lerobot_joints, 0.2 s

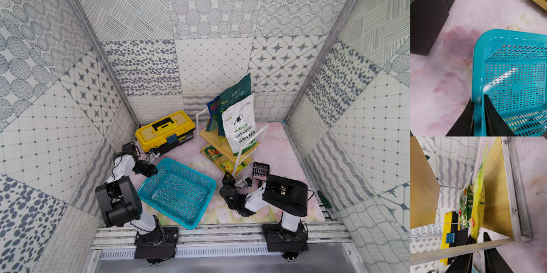R joints 64 106 28 48 59 103, 279 -61 70, 96 2 -28, -27 -24 -93, 15. L joints 21 90 62 -55 23 47, 299 346 97, 23 -34 -91, -48 -86 19, 17. Camera -107 66 894, 63 -1 -78, -3 -100 -1
{"right_j1.pos": 63.8, "right_j2.pos": 105.5, "right_j3.pos": 27.7, "right_j4.pos": 47.6, "right_j5.pos": 58.6, "right_j6.pos": 102.6, "right_grip.pos": 17, "left_j1.pos": 20.9, "left_j2.pos": 90.3, "left_j3.pos": 62.2, "left_j4.pos": -54.7, "left_j5.pos": 23.2, "left_j6.pos": 46.8, "left_grip.pos": 18}

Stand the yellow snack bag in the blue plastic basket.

{"right_j1.pos": 64.0, "right_j2.pos": 103.7, "right_j3.pos": 28.0, "right_j4.pos": 48.7, "right_j5.pos": 58.8, "right_j6.pos": 102.5, "right_grip.pos": 0, "left_j1.pos": 20.8, "left_j2.pos": 90.4, "left_j3.pos": 62.1, "left_j4.pos": -53.8, "left_j5.pos": 21.3, "left_j6.pos": 47.0, "left_grip.pos": 2}
